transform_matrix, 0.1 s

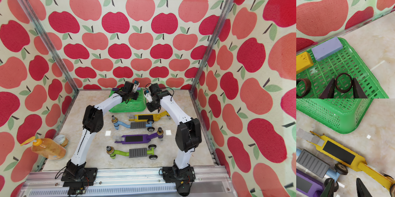R 382 -136 170, 34 22 -91, 54 -84 0, 32. L 575 -20 112, 66 -37 -65, -49 -87 0, 27. Camera -142 -90 879, 66 -3 -75, -2 -100 2
right matrix: 0.771 0.538 0.340 0.382 0.491 -0.843 0.219 -0.136 0.405 -0.002 -0.914 0.170; gripper: 0.032
left matrix: 0.568 -0.490 0.661 0.575 -0.317 -0.872 -0.374 -0.020 0.759 0.003 -0.651 0.112; gripper: 0.027

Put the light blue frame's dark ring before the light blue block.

right matrix: 0.771 0.538 0.341 0.382 0.491 -0.843 0.219 -0.136 0.405 -0.001 -0.914 0.170
left matrix: 0.568 -0.490 0.662 0.577 -0.311 -0.872 -0.378 -0.022 0.762 0.009 -0.647 0.115; gripper: 0.024
